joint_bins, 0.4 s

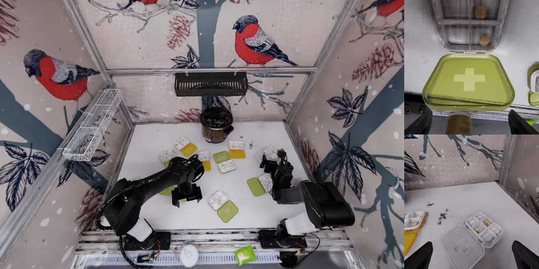R joints 0 87 13 60 11 3, 367 -336 107, 95 -18 -23, -19 -98 -1, 91. L joints -43 90 61 -71 14 -54, 142 122 81, -26 -6 -96, 21 -98 0, 84. Camera -118 50 887, 65 0 -76, -1 -100 -1

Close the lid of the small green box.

128 128 128 128 128 128 255 128 127 128 128 128 128 237
